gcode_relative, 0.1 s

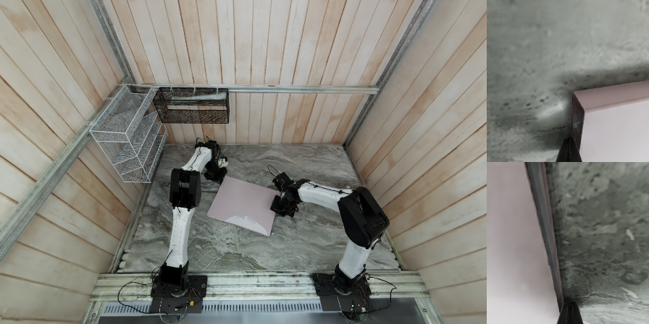R 283 -92 17, 4 23 -97, -40 -89 -23, 0. L 461 178 13, -9 -28 -96, -32 -90 29, 0. Camera -126 72 876, 65 -1 -76, -1 -100 1

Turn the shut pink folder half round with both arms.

T1 G91 G1 X-1.4 Y0.4 Z0.2 A0.0 B0.0 C-0.4 S0.0
T2 G91 G1 X1.0 Y-1.7 Z0.0 A0.0 B-0.2 C-0.5 S0.0
